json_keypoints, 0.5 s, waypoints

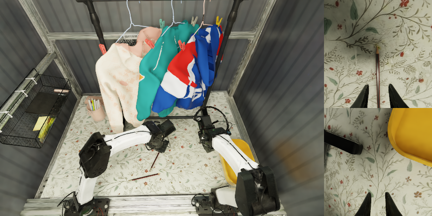R 277 -302 98, 35 -23 -91, -90 -34 -27, 21. L 271 -37 63, 17 -7 -98, -45 -90 -1, 28. Camera -125 -58 889, 64 0 -77, -2 -100 -1
{"right": {"points": [234.9, -274.3, 207.0, 296.1, -294.9, 103.7, 258.7, -308.9, 92.7]}, "left": {"points": [249.8, -28.2, 180.9, 260.0, -58.1, 62.7, 281.2, -15.5, 63.3]}}

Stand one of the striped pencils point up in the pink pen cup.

{"right": {"points": [234.7, -274.3, 207.1, 296.4, -294.7, 104.0, 258.6, -308.9, 92.7]}, "left": {"points": [257.8, -28.4, 129.3, 268.3, -58.5, 11.1, 289.0, -14.9, 11.7]}}
